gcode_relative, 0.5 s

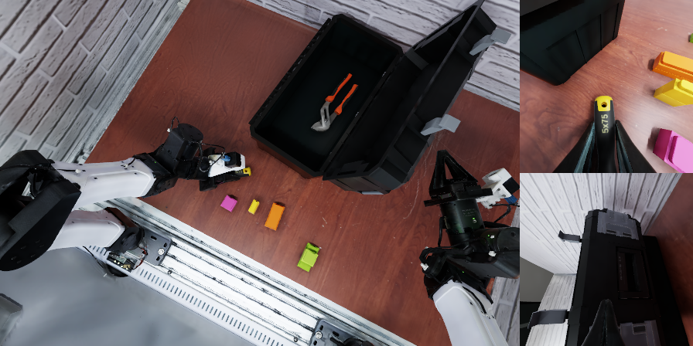R 434 -245 228, 83 56 -2, -2 0 -100, 0. L 263 145 16, 38 -65 -66, -86 -51 0, 25. Camera 143 3 754, 20 10 -97, 44 -90 -1

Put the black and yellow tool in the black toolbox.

T2 G91 G1 X-0.4 Y0.5 Z44.3 A0.0 B-0.1 C0.0 S0.0
